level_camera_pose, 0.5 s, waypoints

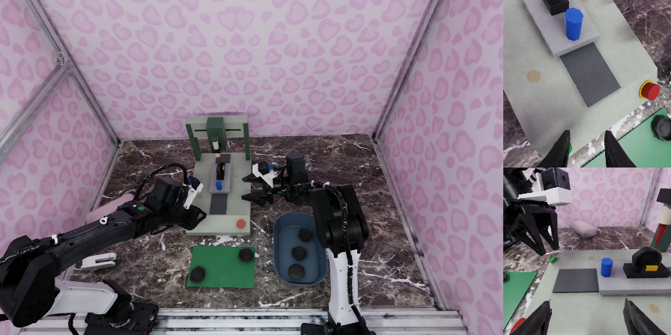R -46 772 527, -99 13 2, 2 2 100, 67. L -196 791 443, 45 78 44, 84 -19 -51, 35. Camera 898, -3 78 62, 100 3 0
R489693382401513502502502600067 L451698361545578544584481449035

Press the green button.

R489693382401513502502502600068 L443702356509585553599497488036
